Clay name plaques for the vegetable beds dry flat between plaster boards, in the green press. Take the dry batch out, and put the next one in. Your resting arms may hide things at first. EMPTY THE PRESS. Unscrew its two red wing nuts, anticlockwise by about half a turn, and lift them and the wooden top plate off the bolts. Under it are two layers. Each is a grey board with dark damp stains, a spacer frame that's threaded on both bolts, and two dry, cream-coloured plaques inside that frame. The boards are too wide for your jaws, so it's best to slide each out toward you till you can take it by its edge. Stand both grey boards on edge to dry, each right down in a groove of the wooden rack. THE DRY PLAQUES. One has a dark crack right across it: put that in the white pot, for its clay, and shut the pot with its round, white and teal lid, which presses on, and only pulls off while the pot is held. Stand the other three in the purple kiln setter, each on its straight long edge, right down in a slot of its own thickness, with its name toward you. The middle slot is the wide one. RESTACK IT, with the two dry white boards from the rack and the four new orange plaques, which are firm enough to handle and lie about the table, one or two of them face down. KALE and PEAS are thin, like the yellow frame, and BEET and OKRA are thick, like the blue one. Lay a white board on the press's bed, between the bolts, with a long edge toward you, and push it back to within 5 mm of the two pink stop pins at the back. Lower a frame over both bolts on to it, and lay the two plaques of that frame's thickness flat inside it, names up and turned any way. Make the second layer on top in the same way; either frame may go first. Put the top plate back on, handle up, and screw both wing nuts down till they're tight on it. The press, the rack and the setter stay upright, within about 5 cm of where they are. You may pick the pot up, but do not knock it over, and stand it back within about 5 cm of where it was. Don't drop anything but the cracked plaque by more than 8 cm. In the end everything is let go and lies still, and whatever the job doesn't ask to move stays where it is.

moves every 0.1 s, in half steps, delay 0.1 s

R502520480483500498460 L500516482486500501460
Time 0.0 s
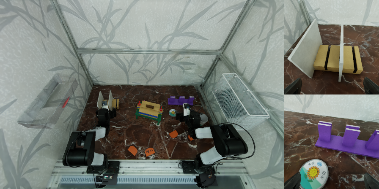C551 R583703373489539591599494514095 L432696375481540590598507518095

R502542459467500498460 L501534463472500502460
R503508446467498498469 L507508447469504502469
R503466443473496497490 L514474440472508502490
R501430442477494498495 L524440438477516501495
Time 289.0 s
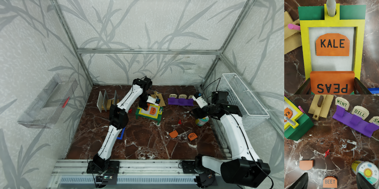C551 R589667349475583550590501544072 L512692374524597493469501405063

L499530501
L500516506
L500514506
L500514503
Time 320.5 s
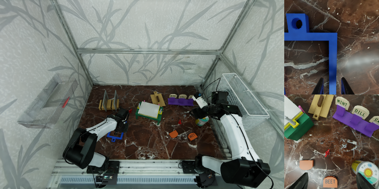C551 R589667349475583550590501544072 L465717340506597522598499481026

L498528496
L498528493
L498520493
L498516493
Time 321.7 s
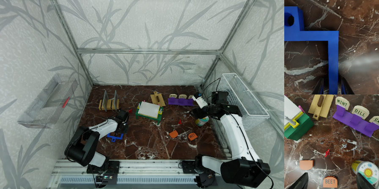C551 R589667349475583550590501544072 L465722339506597523598499480026

hold
hold
R495512493498486490492 L500500500499500501474
R491524486498472482492 L500500500499500501474
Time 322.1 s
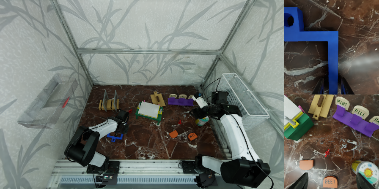C551 R589667349475583550590501544070 L465722339506597523598499480019

R482546476494452471495 L497500492495500503489
R473566467490436464500 L492502482490500505488
R460584461486416455500 L492486479490502505488
R452594457485404451500 L492470479490504505490
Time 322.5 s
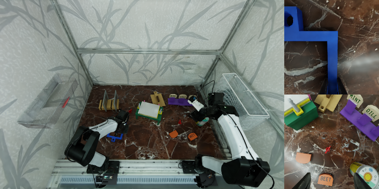C551 R586672346475587543577491563064 L465722339506597523598499480012

R447604455483396447500 L493448472486512506490
R448608453483392447500 L494430471486522506490
R451604453484392448500 L506400476488542505490
R452602454485392451500 L516378476492558503490
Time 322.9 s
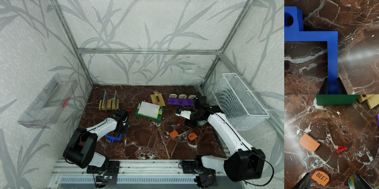C551 R576687339479595522532485593064 L464717336504599515596500473012

R457594458485400457500 L534352483494576500490
R461586460485408460500 L546338485499588499490
R471572466487426467500 L560340492501598496490
R477560469488438471500 L566354495504602496490
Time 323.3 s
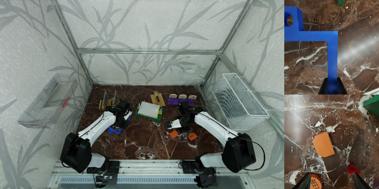C551 R566701333491599507480491598064 L471694338510598515582500442012

R490544475490456478500 L580388504503608497490
R496536478491468484500 L591414515501614499490
R505524483492480488500 L609446534501616499490
R508518485492488491500 L622466547503616497490
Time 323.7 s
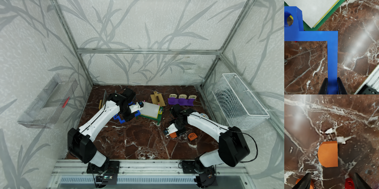C551 R563707331498600503458496591064 L485676344519598510542501409012

R509514484492492491500 L618490552501604496490
R509512484491494492500 L610504551501594496490
R509512484491496492500 L590510540500574494490
R509512484493496493500 L575510533500560494490
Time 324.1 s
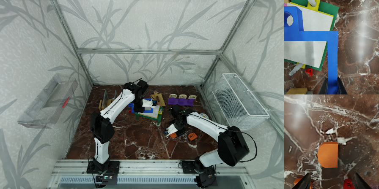C551 R562707331499600503456496590064 L504677356522598501494502400012

R508510485493496493500 L555506520500544494490
R508506485494498495500 L542502510500530494490
R505504491 L524496497497520495490
R504502493 L515488489497512495490
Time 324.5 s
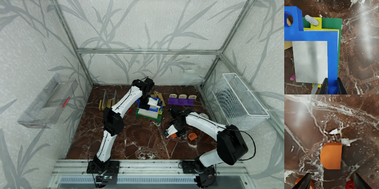C551 R563708330501600501454500589064 L513681362523597497474503404012

R501500496 L511486488497508495490
L511484488498504493490
L511484491498504493490
L511486491500502494490
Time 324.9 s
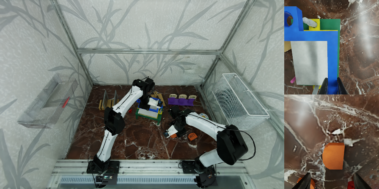C551 R564709329502600500454501589064 L513681362523597496471502404012

L509486492
L507490493
L504490496
L500492500
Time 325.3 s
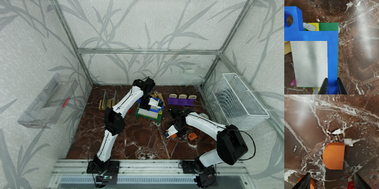C551 R564709329502600500454501589064 L514680361524597495470502405012

L499492501
L499494501
L497494500
L497496500
L497496500
L497496500
L497496500
L499496499
L499496499
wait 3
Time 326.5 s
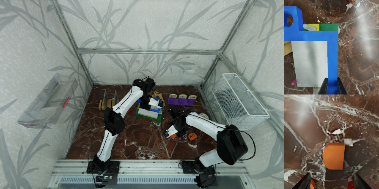C551 R564709329502600500454501589064 L514680361525597495470503405012

hold
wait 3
R502510504 L499514499496500502490
R503520505 L497524497493498505490
R503532505 L497540497493498505490
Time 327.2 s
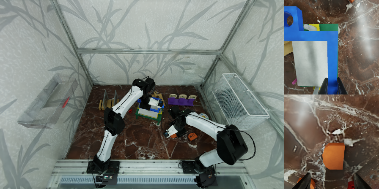C551 R563709329502600500454501589064 L514680360525597495470503405012

R503542503 L500550500495498503490
R503540503 L503564503
R500532506 L508560509
R500524508 L509560511
